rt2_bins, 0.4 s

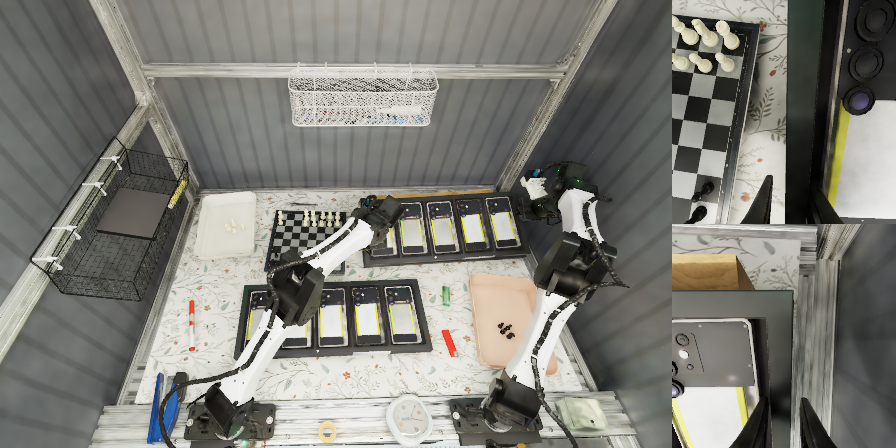R 537 -536 108, 51 4 -86, 5 -100 -1, 26. L 464 -33 76, 50 5 -86, 6 -100 -2, 27. Camera -120 68 883, 63 -2 -78, -2 -100 0

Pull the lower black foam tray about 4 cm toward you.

0 109 143 159 125 128 136 187 115 132 150 129 130 128 186
